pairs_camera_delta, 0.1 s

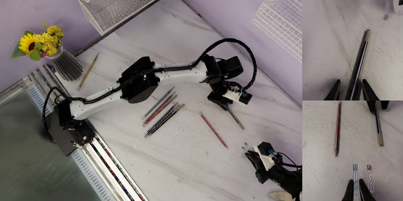R 366 202 719, -41 -34 85, 82 -54 18, 10. L 313 21 793, 51 66 55, -66 71 -24, 30. Camera 779, 0 -30 -96

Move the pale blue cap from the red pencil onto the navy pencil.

R: position x=+0 y=+0 z=+0 grip=-10 | L: position x=+0 y=+0 z=+0 grip=-4
